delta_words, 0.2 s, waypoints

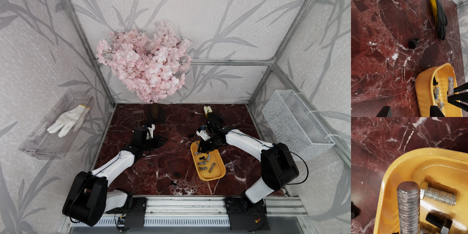R 158 787 390, -43 90 5, 84 38 39, 22. L -64 734 424, 65 54 53, 67 -74 -7, 33. Camera 880, 1 77 63, 100 -1 0

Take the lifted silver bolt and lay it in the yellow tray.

R right 7 down 22 tipaway 3 ccw 5 tipright 6 close 22 L left 42 down 9 near 3 tipnear 1 cw 3 open 1
